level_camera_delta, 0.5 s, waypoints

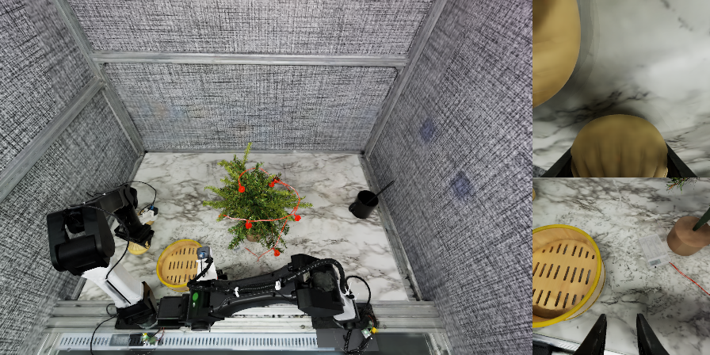R -156 739 235, -12 69 72, 98 -2 18, 27. L -466 835 373, -6 98 -18, 95 0 -32, 68. Camera 860, 1 77 64, 100 -1 0

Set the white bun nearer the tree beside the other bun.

R500500500500500500501 L502501501501498499495
